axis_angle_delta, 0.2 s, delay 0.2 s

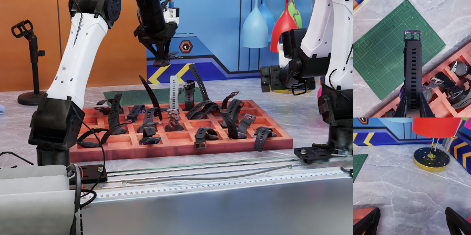R 374 -317 82, 91 -15 -40, -14 -99 4, 96. L 449 3 157, 34 -27 -90, -65 -76 -2, 19. Camera -1071 299 471, 93 -21 -30, -22 -98 0

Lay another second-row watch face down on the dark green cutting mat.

right position: 0.0 0.0 0.0; rotation: -0.48 -0.25 -0.84 0.1
left position: 4.8 0.2 -4.2; rotation: -0.62 -0.70 -0.36 2.8; gripper: 1.4
